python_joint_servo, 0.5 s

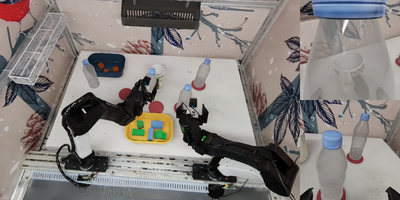R joints 55 58 19 17 61 12, 268 -185 180, 97 -15 -20, -12 -98 15, 90. L joints -44 102 41 57 -27 6, 390 31 176, 95 -30 -9, -31 -94 -13, 63. Camera -192 -7 946, 53 3 -85, 7 -100 1
right.servo_j([0.960, 1.016, 0.325, 0.297, 1.063, 0.204])
right.gripper.move(0.090)
left.servo_j([-0.774, 1.784, 0.708, 1.001, -0.464, 0.103])
left.gripper.move(0.063)

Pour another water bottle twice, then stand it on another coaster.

right.gripper.move(0.091)
left.servo_j([-0.912, 1.923, 0.654, 1.247, -0.527, 0.000])
left.gripper.move(0.022)
